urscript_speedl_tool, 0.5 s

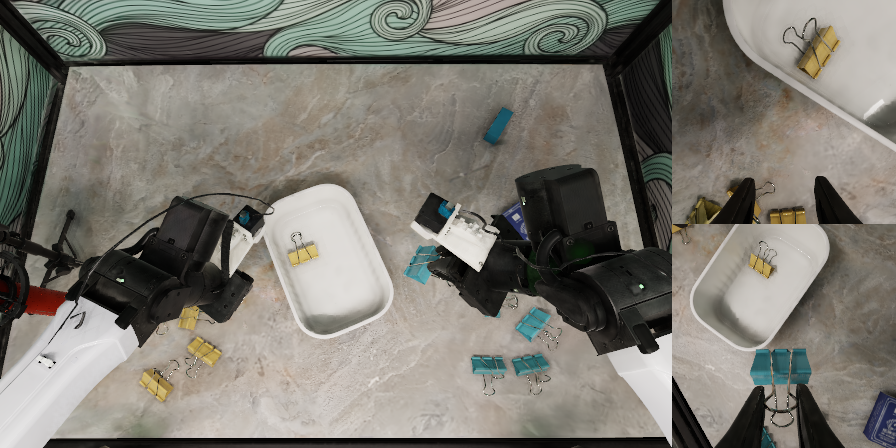R 134 551 125, -51 82 25, 53 7 85, 20. L -160 652 118, 19 96 20, 82 -4 -58, 44. Camera 753, -1 95 30, 100 1 0

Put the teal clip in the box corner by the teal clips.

speedl(in_tool([-0.128, 0.003, -0.043, 0.06, 0.10, -0.09]), a=5) # right
rq_move(255) # right
speedl(in_tool([0.044, 0.022, 0.019, 0.08, -0.01, -0.29]), a=5) # left
rq_move(132) # left
